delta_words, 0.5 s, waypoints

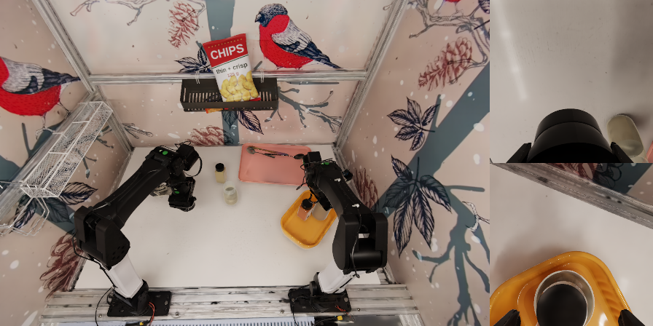R 316 744 450, 49 86 15, 36 -4 -93, 71. L -217 707 415, 3 100 1, 6 -1 100, 56. Camera 883, -1 76 65, 100 1 0

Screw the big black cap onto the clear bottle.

R left 50 up 50 near 10 tipaway 6 ccw 8 tipright 4 open 1 L left 1 near 1 tipaway 0 close 17
